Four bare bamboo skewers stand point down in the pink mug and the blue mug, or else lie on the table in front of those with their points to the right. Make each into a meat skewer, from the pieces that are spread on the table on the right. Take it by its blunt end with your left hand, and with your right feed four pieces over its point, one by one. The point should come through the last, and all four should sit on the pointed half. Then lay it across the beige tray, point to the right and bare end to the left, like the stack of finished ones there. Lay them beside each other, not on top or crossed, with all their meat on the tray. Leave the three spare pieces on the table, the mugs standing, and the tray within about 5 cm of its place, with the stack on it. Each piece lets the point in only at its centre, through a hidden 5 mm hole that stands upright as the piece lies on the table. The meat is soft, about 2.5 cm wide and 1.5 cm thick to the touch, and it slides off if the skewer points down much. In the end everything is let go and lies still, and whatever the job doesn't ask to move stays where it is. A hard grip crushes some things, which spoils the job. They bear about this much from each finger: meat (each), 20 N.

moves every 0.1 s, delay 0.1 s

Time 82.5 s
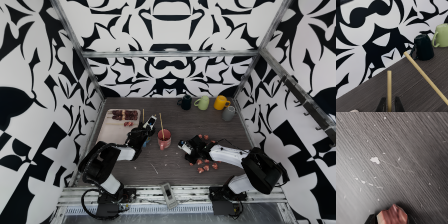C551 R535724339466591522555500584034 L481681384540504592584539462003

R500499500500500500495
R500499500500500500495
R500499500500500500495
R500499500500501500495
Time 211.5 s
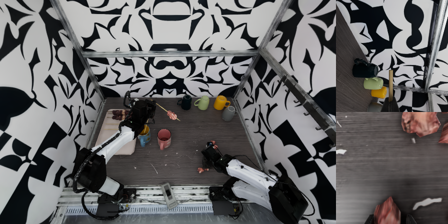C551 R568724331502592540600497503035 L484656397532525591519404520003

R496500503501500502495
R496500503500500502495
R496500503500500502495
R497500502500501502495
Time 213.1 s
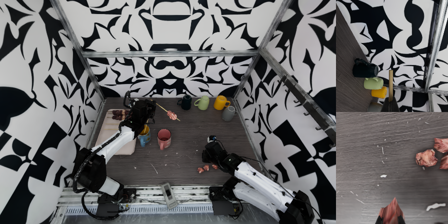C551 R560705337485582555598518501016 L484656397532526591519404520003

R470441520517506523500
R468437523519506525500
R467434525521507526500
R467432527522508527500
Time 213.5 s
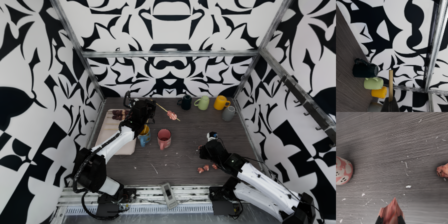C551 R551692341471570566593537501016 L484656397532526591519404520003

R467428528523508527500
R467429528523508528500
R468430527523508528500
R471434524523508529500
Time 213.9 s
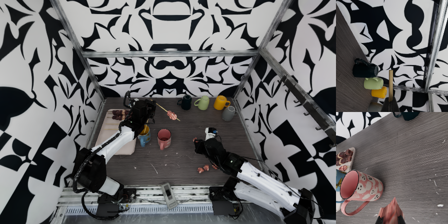C551 R541679347462551577584554505016 L484656397532526591519404520003

R474436522523508530500
R477441519523509530500
R480449516522509530500
R483457513522508529500
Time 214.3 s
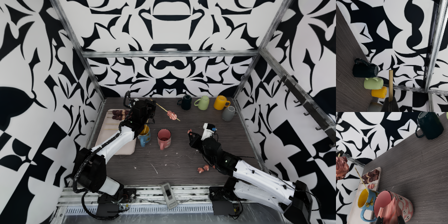C551 R533668352458528586570570512016 L484656397532526591519404520003

R487457511522508530500
R489456509523508531500
R490454507524507532500
R493456505521506529500
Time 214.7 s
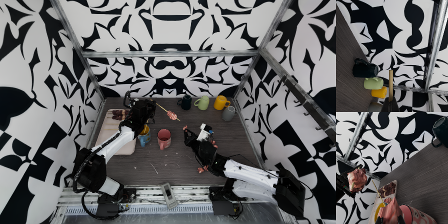C551 R527666356460506591557580520016 L484656397532526591519404520003

R497458502518505525500
R500459499516504522500
R500466498512503516500
R498474498509502511500
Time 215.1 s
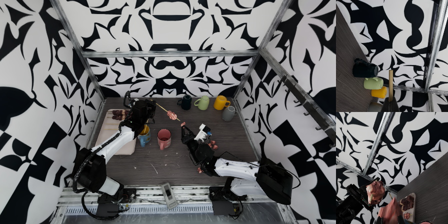C551 R525660358464488593544586528016 L484656397532526591519404520003

R499479498506502508500
R499482498505501506500
R500483498504501505500
R500483498504501504500
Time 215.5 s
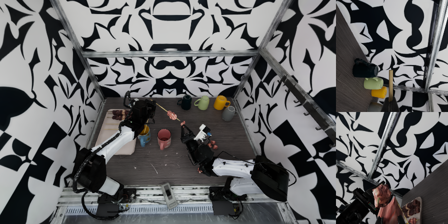C551 R524659358465485593541586529016 L484656397532526591519404520003

R499484498504501504500
R499485498504500504500
R499486499503500503500
R499489500502500503500
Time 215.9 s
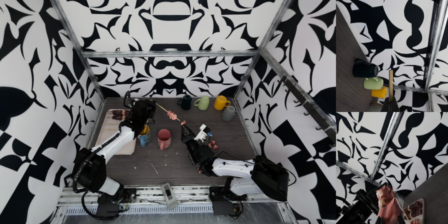C551 R524657357466483592540586531016 L484656397532526591519404520003

R499493500
R500497499
hold
hold
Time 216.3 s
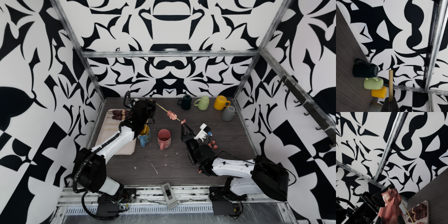C551 R524655357467481592538587532016 L484656397532526591519404520003

hold
L504500499
L507500497500502500498
L511500495
L514500494500504500498
L518500491500505500498
L519500491500505500498
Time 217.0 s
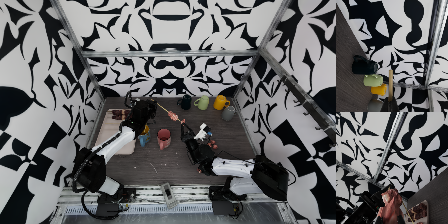C551 R524655357467481592538587532016 L487656396534526591519404520003

L522500489500505500498
L522500489500505500498
L519500490500505500498
L511500494
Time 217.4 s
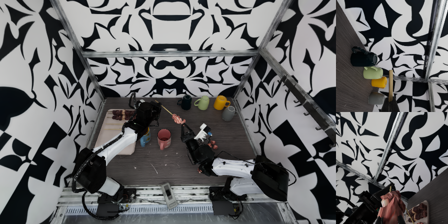C551 R524655357466481592538587532016 L494656393539525588520404519003

L509501495
L509501495500502500498
L510500494
L509500495500502500498
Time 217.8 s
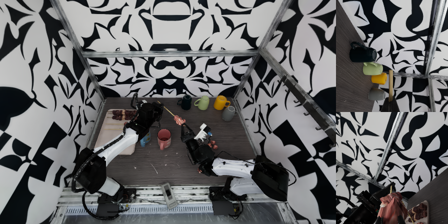C551 R524655357466481592538587532016 L497656391542525587521404518003

L509501495500502500498
L509501495500502500498
L508500495
L506500497
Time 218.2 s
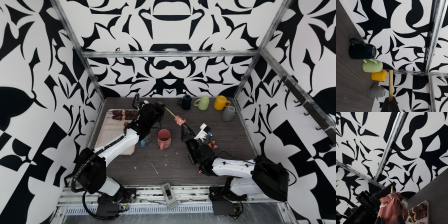C551 R524655357466481592538587532016 L499656390544525586521404518003

L504501498
L502501499
hold
hold
R500500500500500500536
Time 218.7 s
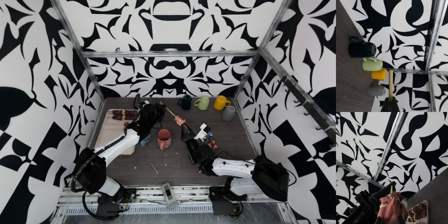C551 R524655357466481592538587532016 L500656389544525586521404518003

R500500500500500500536
R508498498500500500520
R516496497
R530497494498500498500
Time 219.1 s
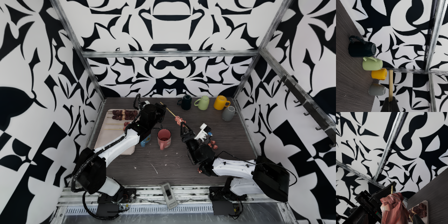C551 R526653356466480592538587532052 L500656389544526586521404518003

R538501493496499495500
R530507495495499494500
R522524496490497488500
R516544497484496482500
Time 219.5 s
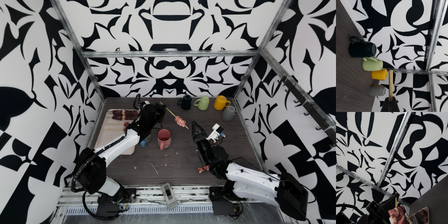C551 R538648354469479593537587533052 L500656389544526586521404518003

R511546498484496482500
R514548496483496482500 L489501500498499500498
R513553495481496481500 L479503499496497501498
R513549495482496483500 L478503498496497502498
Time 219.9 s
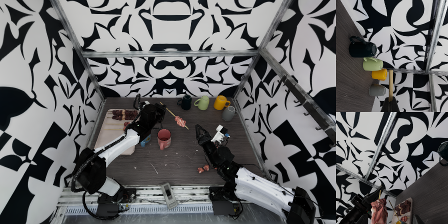C551 R545657352465496594549584522052 L499657389543527586522404519003

R514548493482496483500 L468504497493494503498
R514549493482496483500 L462508496490492505498
R516547492483497484500 L458512495488491506498
R517544491483497484500 L454515495486489507498
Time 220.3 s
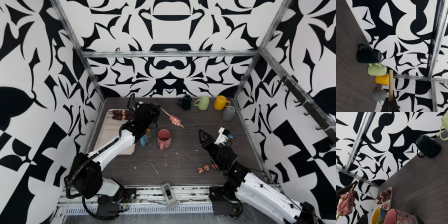C551 R550666350464512593559580512052 L490656388537531587522406524003

R517544490483496483500 L453515494486488507498
R518542490484496483500 L453514494485488507498
R518539489484496483500 L452510495486488507498
R518536489485496483500 L452507495487488507498
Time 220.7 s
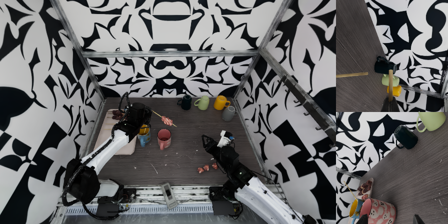C551 R557677348467530589569572501052 L476661387524545586524411539003

R518534489485495484500 L453506494487488507498
R518530489486495485500 L453507493487488507498
R518528488486495485500 L452508493486488507498
R516524488487494486500 L452508492486488508498
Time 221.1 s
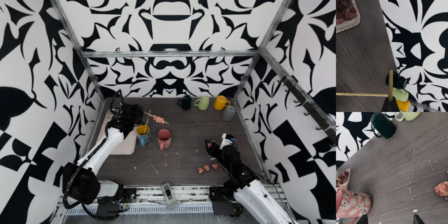C551 R565689344472548583579561491052 L462664386511556582523418552003

R517522489488494486500 L452509492486488508498
R518521490488495486500 L453512491485488508498
R516521490488495487500 L454516492485489509498
R515520491488494486500 L453519493483489509498
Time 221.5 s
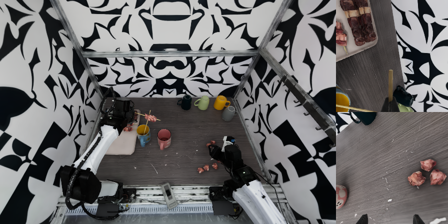C551 R572697341479563575587548485052 L447664385497564577519425563003

R514518492488494486500 L453521493483489509498
R514516493488495486500 L454520492483489509498
R513513494488496486500 L454521491483490509498
R514511495488496486500 L454521491482490509498
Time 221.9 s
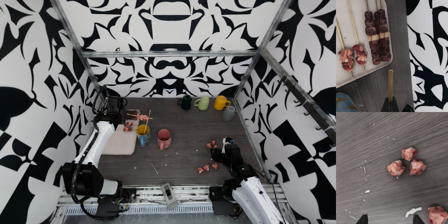C551 R576705338485575565593534483052 L433669384483572567514434574003

R515510496488497486500 L454521491482490508498
R516509497488498485500 L454522490483489508498
R515509497488499485500 L454523489483489508498
R515508497489499485500 L455523489483490508498
